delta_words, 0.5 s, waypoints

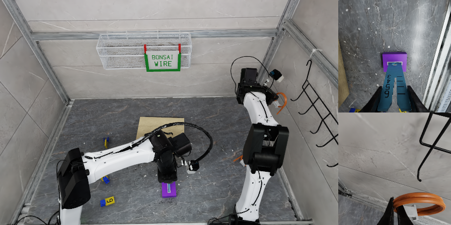R 462 615 615, 92 34 21, 29 -19 -94, 7. L -6 750 310, 11 99 -1, 6 -2 -100, 38. Camera 885, -1 76 65, 100 1 0

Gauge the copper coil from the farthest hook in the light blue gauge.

R right 0 tipaway 0 close 7 L left 4 down 6 near 2 tipaway 1 tipright 2 close 38
